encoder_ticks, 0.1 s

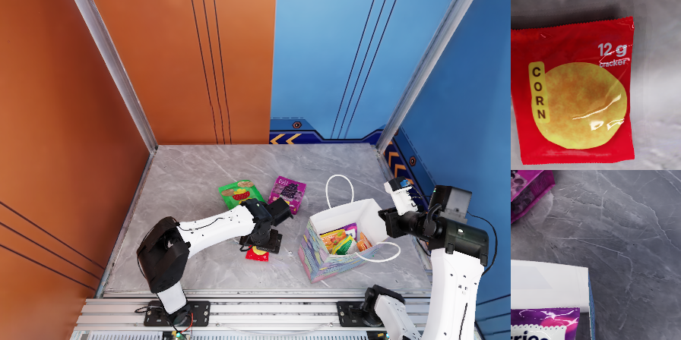R joints -23 50 67 -71 -26 -30, 211 -314 262, 66 19 -73, 28 -96 0, 2. L joints -55 98 74 -60 -1 -40, 190 36 84, 7 -7 -100, -26 -96 4, 82. Camera -138 51 879, 64 1 -77, 0 -100 -1
1790,2615,2812,1237,1755,1702,2,1424,3164,2889,1364,2037,1597,82

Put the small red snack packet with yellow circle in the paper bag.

1790,2615,2812,1237,1755,1702,0,1433,3185,2894,1346,2019,1590,81
